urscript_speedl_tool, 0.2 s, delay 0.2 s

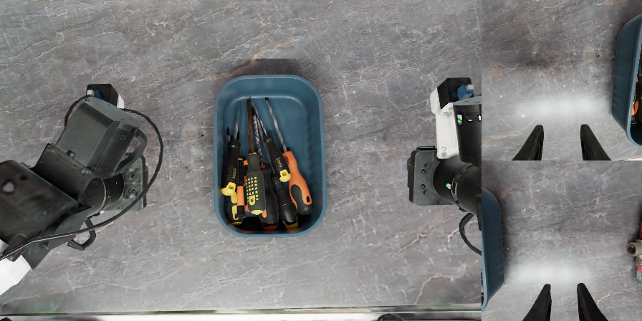R 250 653 98, -6 94 32, 100 5 4, 28. L -155 655 86, 11 96 26, 99 -11 -2, 39. Camera 777, 0 99 16, 100 0 0

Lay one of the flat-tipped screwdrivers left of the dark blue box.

speedl(in_tool([0.000, 0.000, 0.000, 0.00, 0.00, 0.00]), a=5) # right
rq_move(180) # right
speedl(in_tool([-0.012, 0.141, 0.018, -0.03, -0.07, -0.04]), a=5) # left
rq_move(147) # left
